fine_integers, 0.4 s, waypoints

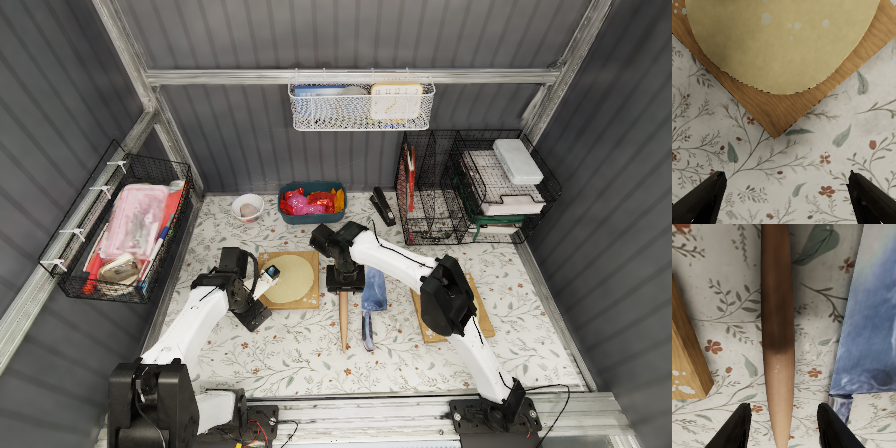R 307 35 62, -1 0 -100, -3 -100 0, 44. L 258 293 82, 28 -1 -96, -69 -70 -20, 88. Camera -117 65 882, 63 -1 -77, -2 -100 -1
30705,3507,6231,31395,-478,-199,4430,25808,29330,8218,-27766,11643,-4030,8753

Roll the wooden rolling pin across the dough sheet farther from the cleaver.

30559,3638,4138,31346,-476,-241,4374,25799,29354,8128,-27775,11621,-3937,8780
